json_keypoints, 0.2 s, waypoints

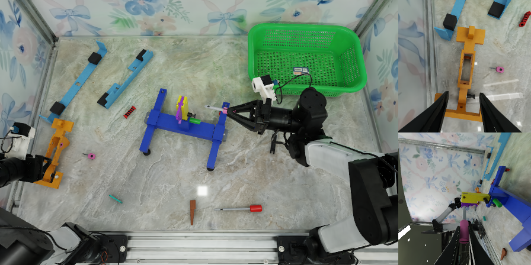R 323 -78 210, 18 98 -3, 10 -5 -99, 14. L 233 468 90, 50 -7 -86, -15 -99 0, 55. Camera -2 0 844, 39 1 -92, 0 -100 -1
{"right": {"points": [301.8, -195.7, 213.7, 321.7, -76.9, 227.6, 325.0, -78.5, 193.3]}, "left": {"points": [172.3, 477.3, 192.8, 227.3, 431.3, 89.5, 238.5, 505.4, 89.7]}}

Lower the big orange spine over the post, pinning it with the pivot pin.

{"right": {"points": [301.8, -195.7, 213.7, 322.3, -77.2, 220.4, 324.2, -78.1, 200.5]}, "left": {"points": [173.5, 476.2, 190.8, 228.0, 430.2, 87.2, 239.4, 504.5, 87.5]}}
